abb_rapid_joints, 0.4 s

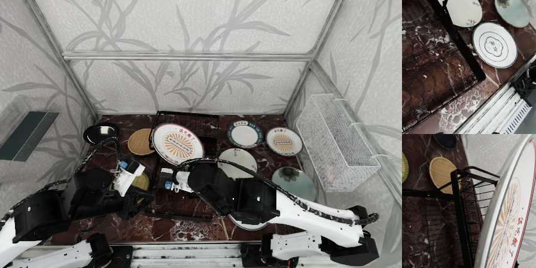R joints 75 69 79 -43 37 -37, 181 -10 371, 75 51 -43, 60 -24 76, 5. L joints -57 45 67 -61 3 -28, 114 108 313, 38 -68 -62, -61 -70 38, 33. Camera -114 -41 887, 63 -2 -78, -1 -100 1
T_ROB_R: MoveAbsJ [75.5,68.5,79.2,-42.6,36.8,-37.4], vmax, fine, tool0;
T_ROB_R: g_MoveTo 4.5;
T_ROB_L: MoveAbsJ [-56.5,44.6,66.5,-60.6,3.3,-27.6], vmax, fine, tool0;
T_ROB_L: g_MoveTo 32.6;

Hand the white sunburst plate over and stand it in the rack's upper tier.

T_ROB_R: MoveAbsJ [67.5,73.0,89.5,-47.9,29.4,-25.4], vmax, fine, tool0;
T_ROB_R: g_MoveTo 0.0;
T_ROB_L: MoveAbsJ [-66.4,47.1,70.4,-64.4,-9.8,-11.7], vmax, fine, tool0;
T_ROB_L: g_MoveTo 33.7;
